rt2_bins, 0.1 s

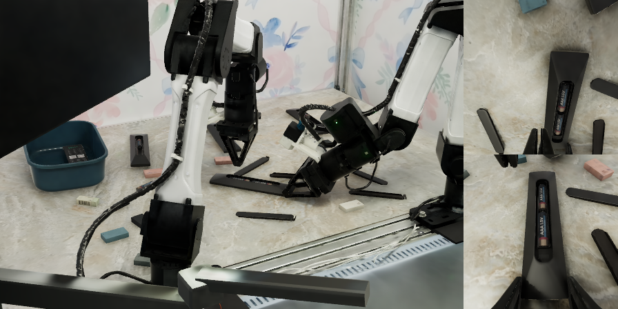R 215 -59 15, 59 52 -62, 66 -75 0, 43. L 277 35 73, -2 2 -100, 69 -72 -3, 0. Camera -829 658 639, 80 -44 -40, -48 -88 1

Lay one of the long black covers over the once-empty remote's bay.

0 128 128 128 128 128 128 164 118 128 128 129 128 130 255
